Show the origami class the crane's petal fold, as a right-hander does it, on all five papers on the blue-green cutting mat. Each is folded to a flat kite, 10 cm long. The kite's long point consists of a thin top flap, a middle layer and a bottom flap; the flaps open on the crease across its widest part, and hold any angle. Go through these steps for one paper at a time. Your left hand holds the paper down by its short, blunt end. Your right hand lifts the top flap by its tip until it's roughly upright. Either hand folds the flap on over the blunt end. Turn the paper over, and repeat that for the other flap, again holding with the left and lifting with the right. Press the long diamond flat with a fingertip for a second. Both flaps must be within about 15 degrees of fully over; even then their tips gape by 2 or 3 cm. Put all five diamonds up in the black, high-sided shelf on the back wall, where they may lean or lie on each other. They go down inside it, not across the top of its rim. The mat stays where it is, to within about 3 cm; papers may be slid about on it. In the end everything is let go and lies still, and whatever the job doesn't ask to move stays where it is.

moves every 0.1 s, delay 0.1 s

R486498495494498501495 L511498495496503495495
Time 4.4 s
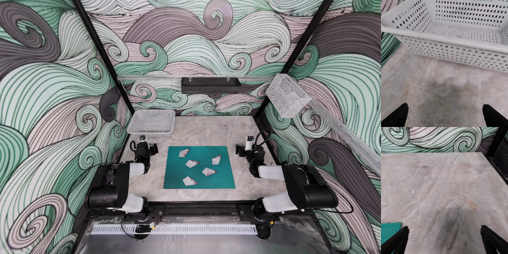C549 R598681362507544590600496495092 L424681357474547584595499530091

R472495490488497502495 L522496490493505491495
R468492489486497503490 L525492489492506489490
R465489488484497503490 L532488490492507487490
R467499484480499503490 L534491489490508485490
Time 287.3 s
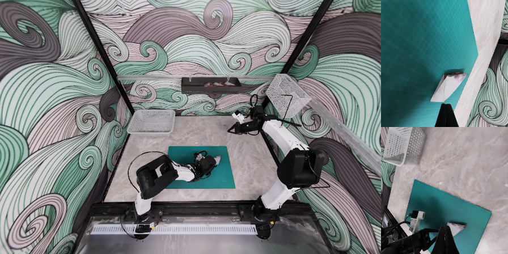C549 R564654368435571526576557532000 L540691331551564558542423548000

R498536478487485500500
R497536479487485499500
R497537481487485499500
R497534483488486499500
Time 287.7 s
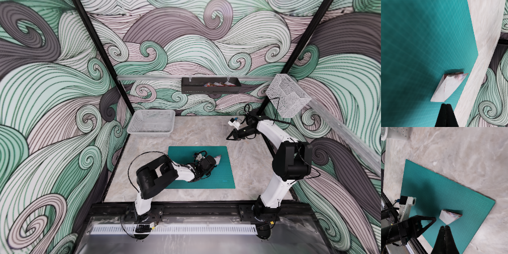C549 R565667362436576507573559534000 L540691331551564558542423548000

R498536484488486498500
R498535485488486497500
R496534486489487497500
R496523489491490498500
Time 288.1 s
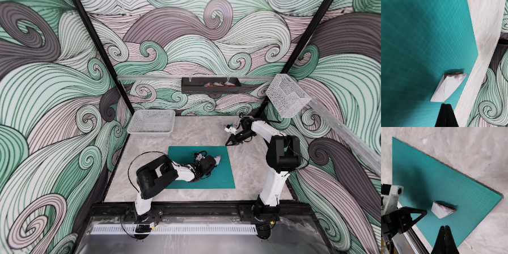C549 R565680358438578490571561536000 L540691331551564558542423548000

R496519489492491499500
R496515492493492499500
R496515493493492499500
R495515492492493499500
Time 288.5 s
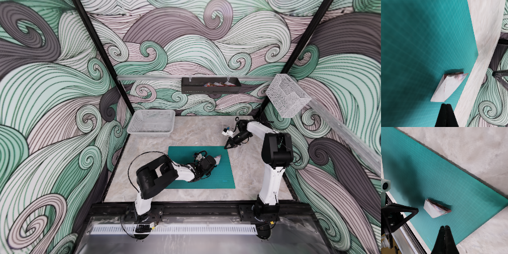C549 R565687357441579481570561538000 L540691331551564558542423548000

R496512492492494499500
R496509493493495500500
R497508493493495500500
R496508492493496500500
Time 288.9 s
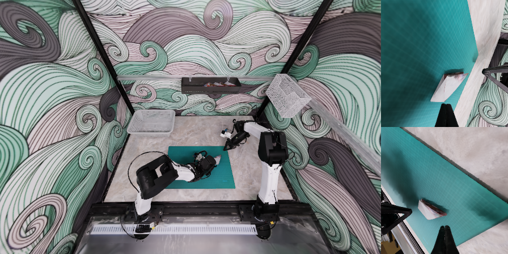C549 R565691356444579476569561539000 L540691331551564558542423548000

R496508492493496500500
R496507492493496500500
R496504493494497500500
R497501493494498501500
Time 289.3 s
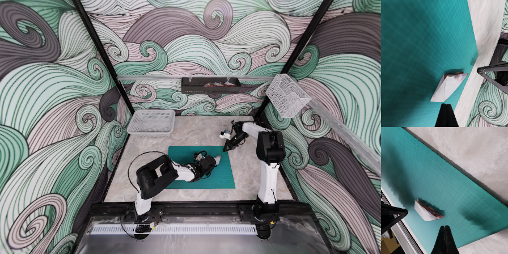C549 R564694356445579472569561539000 L540691331551564558542423548000

R497499493495498501500
R497499493495498501500
R497499494495498501500
R497499494495499501500
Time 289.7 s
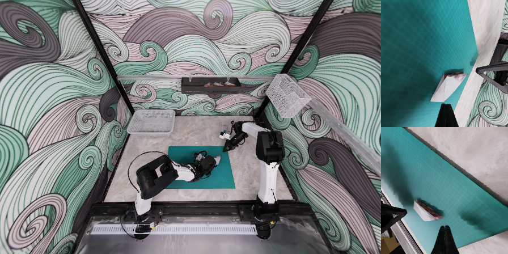C549 R564694356446579471569561539000 L540691331551564558542423548000

R497499494496499501500
R498499495497499501500
R498499497
hold
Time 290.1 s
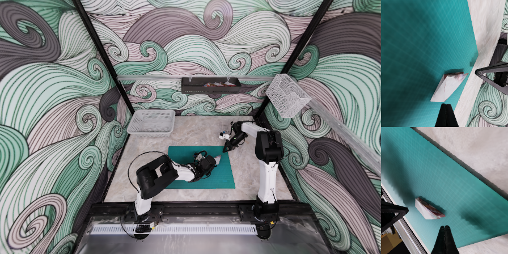C549 R564694354446578468568563538000 L540691331551564558542423548000

hold
hold
hold
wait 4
R499499501504497495500 L500498500
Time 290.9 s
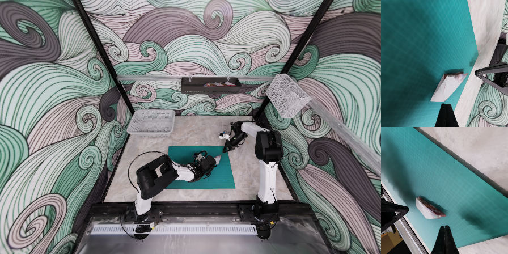C549 R564694354446578467568563538000 L540691331551564558542423548000

R499499501507493490500 L501496500
R500499501511490486500 L501496500
R503498502514489483500 L501497500
R507495504515490482500 L501496500
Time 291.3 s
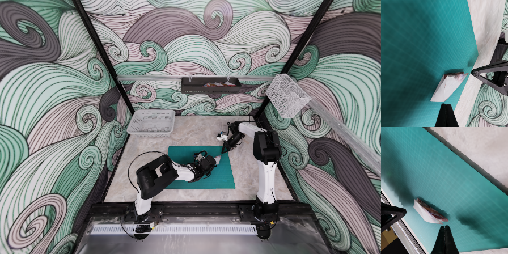C549 R562695353453581466568558544000 L540691331551564558542423548000

R510492505516490482500 L501496500
R510492506515491483500 L501496500
R510493505514492484500 L501496500
R510494505514493485500 L502495500
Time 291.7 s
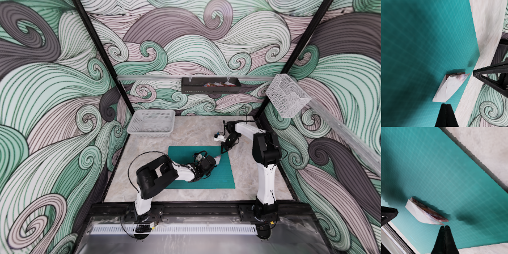C549 R561695353468590470569544558000 L539692331550565557543424549000

R510494506513494486500 L502494501
R510493507512495488500 L502494501
R510492508512496490500 L502494502
R509499506510498492500 L501499501
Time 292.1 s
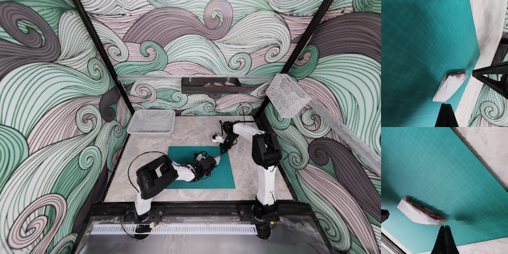C549 R561695353479594475568533566000 L539692331550565557543424549000

R508505504508499494500 L501503501
R507506505507500495500 L501507501
R506504506507500496500 L501510501
R506503508507501497500 L501515501
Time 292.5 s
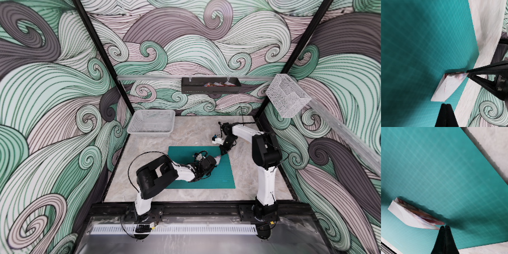C549 R562697353482596477567529568000 L540691331551564558542423548000

R506503507506501497500 L500521501
R505503506505501497500 L498526500
R505505506505501497500 L497527499
R505505505505501497500 L497522499
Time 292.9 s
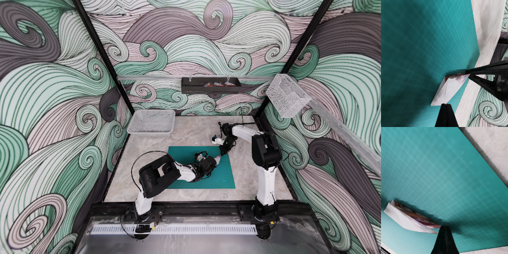C549 R562698353482596478567528568000 L541693332552563558541422548000

R504504504505501497500 L496518498
R502504502505501497500 L495516498
R499503500505501497500 L494516498
R497503498504501497500 L494517497
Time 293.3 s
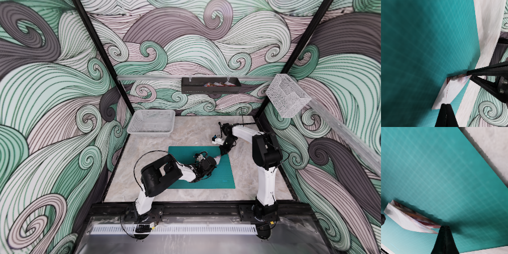C549 R562698353482596479567528569000 L541694332552562558540422547000

R495503496504501497500 L494517497
R496501495503501497500 L494516497
R497499496502501497500 L496509499
R497497495 L496509498
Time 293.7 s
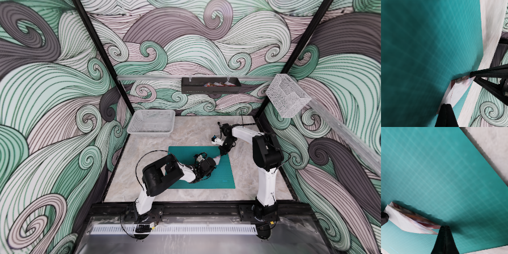C549 R561698353484597481568525569000 L541696332552562559540421547000

R496495495 L496508498
R496493494 L496508498498500503500
R495491494 L495508498498500503500
R494485493 L495508498498500503500
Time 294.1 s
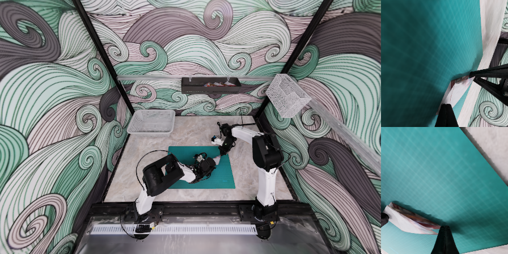C549 R561698353485597482568524569000 L541696332553561559540421547000

R494479492 L495508498498500503500
R494475493 L496508498498500503500
R495471493 L496508498498500503500
R498474496498506504500 L496507498
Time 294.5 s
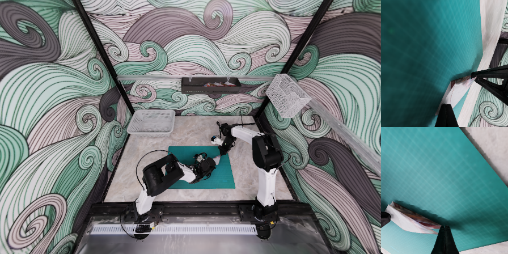C549 R561697352486597482568523569000 L541696332553561559540421547000

R502480500496512507500 L496507498
R506485504494517510500 L496507498
R509489508494520511500 L497506498
R511492511493521511500 L497506498
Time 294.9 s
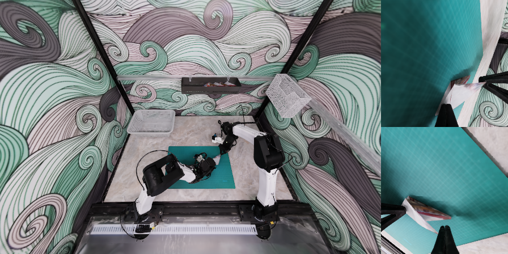C549 R560693351478595478572531563000 L541696332553561559540421547000

R509496511493520510500 L497505498
R505498508494515507500 L497505498
R502502504493509509500 L497505498
R501504502493505511500 L497505498
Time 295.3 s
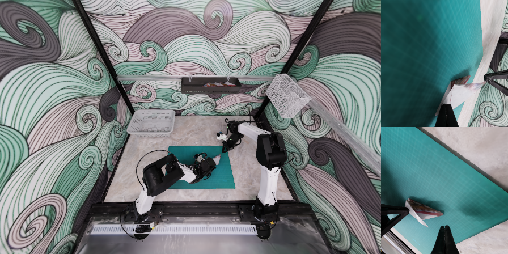C549 R563692354465591477577542548000 L541696332553561559540421547000

R501505502493504512500 L497505498
R504505501493503513500 L497505498
R503504501493501514500 L498505497
R501503501494500514500 L498505497
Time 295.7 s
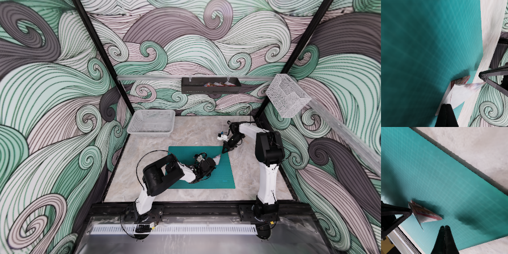C549 R563695354454584471574554541000 L541696332553561559540421547000

R501501500495500510500 L497505498
R501498498497500506500 L497505499
R501495499499501503500 L497505498
R502495500 L497505498
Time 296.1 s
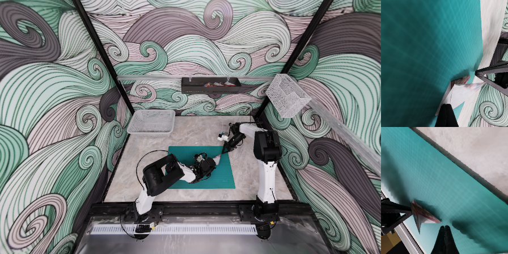C549 R563697354447578467568562538000 L541696332553561559540421547000

R503496501 L497505498
R503497501 L497505498
R503497501 L497505498
R503497501 L497505498
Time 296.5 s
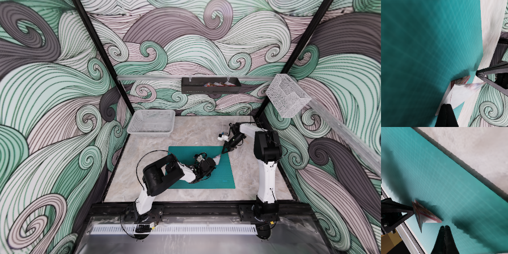C549 R563697354446577467568563538000 L541696332553561559540421547000

R502498501 L497505498
R501498500 L498505497
R500498500 L497506498
R500498500 L497505498
L497505498
L497505498
L497505498
L497505498
L498505498
L497505498
L497505498
L497505498
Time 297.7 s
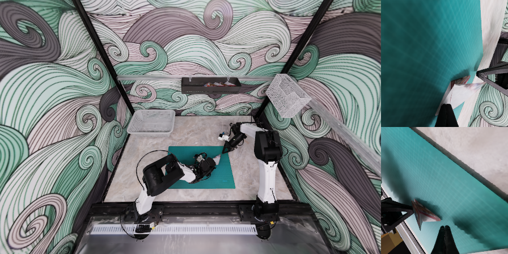C549 R563697354446577467568563537000 L541696332553561559540421547000

L497505498
L497505498
L498505497
L498505497
L497505498
L497505499
R497500497 L497505498
R493499494 L497505498
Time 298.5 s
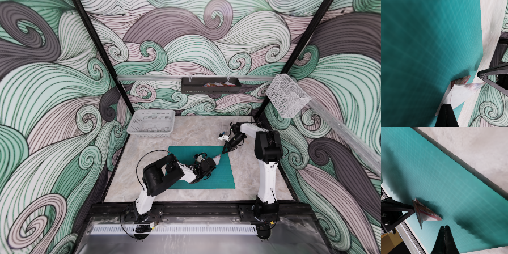C549 R563696353446577467568563537000 L541696332553561559540421547000

R489498491 L497505498
R486496492 L497505498
R485493493 L497505498
R485490495 L497505498
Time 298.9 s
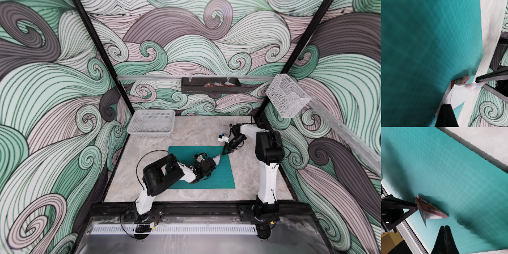C549 R562696350446577466568563537000 L541696332553561559540421547000

R485483493 L497505498
R483477491 L498505498
R478475485 L497505498
R474476480 L497505498
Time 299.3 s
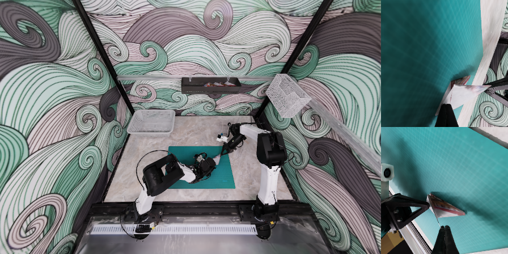C549 R558690347446578468568562539000 L541696332553561559540421547000

R470485474 L497505498
R468494474 L497505498
R470505478 L498505498
R471511482499503501500 L498505497
